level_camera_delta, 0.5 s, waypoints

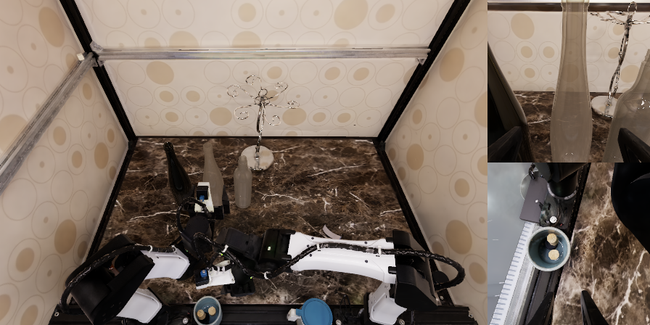R -55 746 190, -51 85 -14, -26 1 97, 28. L -112 705 465, 1 0 100, 100 1 -1, 94. Camera 899, 0 77 63, 100 0 0

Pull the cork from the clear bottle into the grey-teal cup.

done
